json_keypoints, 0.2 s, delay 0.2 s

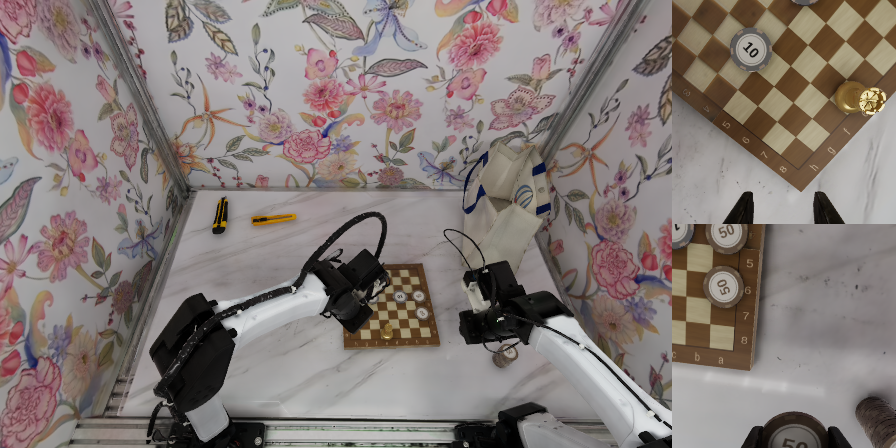R 212 -248 114, 30 6 -95, 15 -99 -1, 38. L 244 15 108, 21 -22 -95, -73 -68 -1, 36. Camera -123 54 888, 64 1 -77, 1 -100 0
{"right": {"points": [176.1, -255.3, 228.3, 207.5, -219.6, 114.4, 215.9, -277.1, 113.5]}, "left": {"points": [218.9, 41.6, 222.2, 223.7, -3.9, 107.8, 264.9, 34.4, 108.1]}}

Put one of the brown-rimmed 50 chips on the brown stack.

{"right": {"points": [157.9, -294.8, 235.0, 195.8, -275.2, 120.5, 190.4, -321.6, 120.3]}, "left": {"points": [215.3, -19.6, 212.4, 212.1, -62.7, 96.9, 258.8, -31.4, 97.6]}}
